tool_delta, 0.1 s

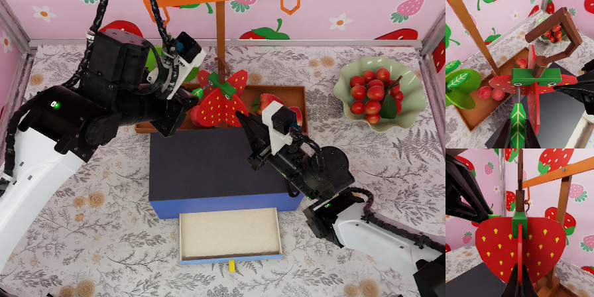R 31 599 350, -70 -12 70, 71 -1 71, 3. L -64 552 359, 54 67 52, 69 0 -72, 15. Camera 867, -1 90 43, 100 1 0

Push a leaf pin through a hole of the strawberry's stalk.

R500500500500500500497 L503499504500500500485
